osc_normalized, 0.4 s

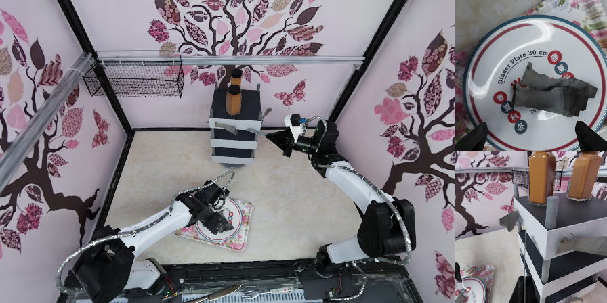R 393 -135 315, 46 89 -8, 89 -46 -3, 2. L 201 99 71, 22 -24 -95, -74 -68 0, 93. Camera -112 80 870, 62 -7 -78, -9 -100 2

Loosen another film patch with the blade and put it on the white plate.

[0.000, 0.000, 0.000, 0.000, 0.000, 0.000, 1.00, 0.088, -0.033, 0.356, -0.101, -0.130, 0.067, -1.00]
